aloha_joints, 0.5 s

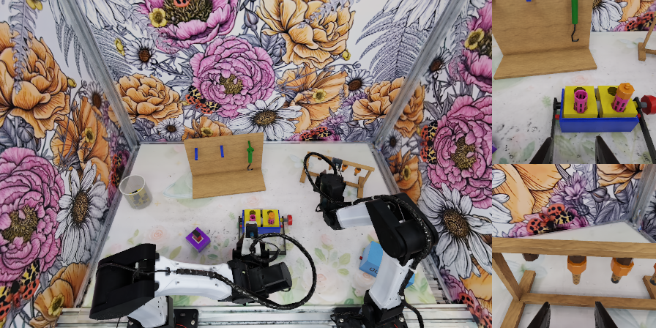R joints 16 108 43 46 32 10, 470 -263 112, 92 -30 -26, -30 -95 1, 35. L joints -79 86 43 -18 -67 -59, 204 48 139, 94 -1 -35, -1 -100 -1, 34. Camera -134 67 880, 65 -1 -76, -1 -100 0
[-1.381, 1.503, 0.758, -0.320, -1.164, -1.024, 0.37, 0.271, 1.888, 0.747, 0.807, 0.566, 0.169, 0.38]

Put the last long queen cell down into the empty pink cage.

[-1.381, 1.503, 0.758, -0.320, -1.164, -1.024, 0.36, 0.261, 1.934, 0.802, 0.788, 0.597, 0.192, 0.39]
